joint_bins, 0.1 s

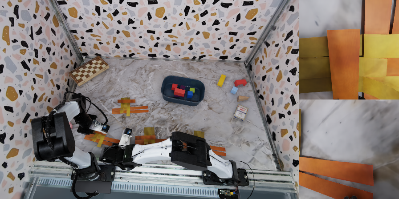R joints 85 130 89 -21 29 91, 125 203 16, 52 36 -77, -9 -88 -47, 0. L joints 15 88 43 -49 5 117, 209 345 23, -3 -10 -99, -98 21 1, 16. Camera -143 18 893, 54 3 -84, 3 -100 -2

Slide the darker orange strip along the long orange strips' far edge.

128 128 128 128 128 128 0 128 127 127 128 128 128 34
